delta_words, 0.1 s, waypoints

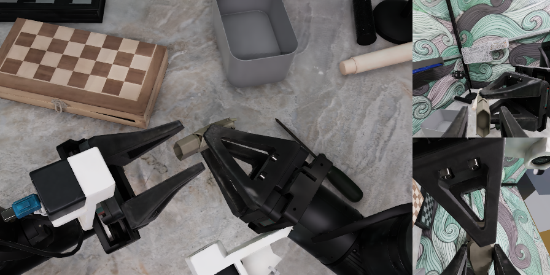R 14 337 160, -81 -22 55, 17 -97 -15, 30. L -17 331 149, 87 -24 43, 48 23 -85, 37. Camera 630, 2 90 44, 100 -2 0

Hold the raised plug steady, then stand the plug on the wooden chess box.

R up 2 tipaway 0 close 6 L right 0 tipaway 0 close 1
